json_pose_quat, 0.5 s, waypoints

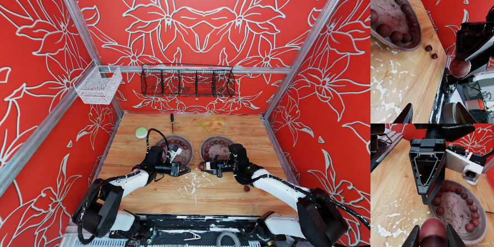R 241 -28 165, 10 94 -33, 92 4 39, 29. L 236 51 135, 4 -96 -27, -45 -26 85, 51. Camera -92 60 861, 66 0 -75, 1 -100 1
{"right": {"position": [0.241, -0.028, 0.165], "rotation": [0.285, -0.477, -0.662, -0.503], "gripper": 0.029}, "left": {"position": [0.236, 0.051, 0.135], "rotation": [0.583, 0.779, -0.175, 0.154], "gripper": 0.051}}

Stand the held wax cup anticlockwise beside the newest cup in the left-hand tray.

{"right": {"position": [0.243, -0.013, 0.167], "rotation": [0.326, -0.393, -0.632, -0.583], "gripper": 0.024}, "left": {"position": [0.242, 0.042, 0.161], "rotation": [0.659, 0.708, -0.150, 0.206], "gripper": 0.052}}
